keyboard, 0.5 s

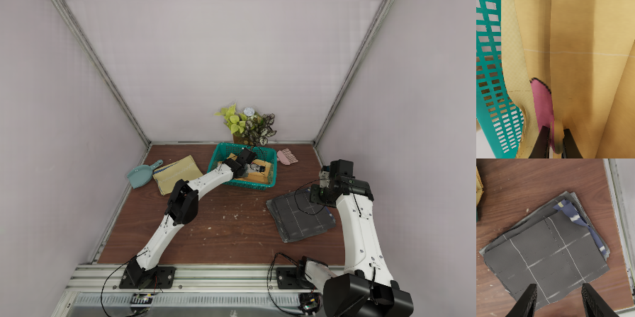R 319 619 306, 9 93 35, 97 0 -26, 45. L 23 734 568, 12 72 68, -11 69 -72, 9. Camera 798, -1 76 65, 100 1 0

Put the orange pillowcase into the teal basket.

L> a4 f7 w3 q1 z17
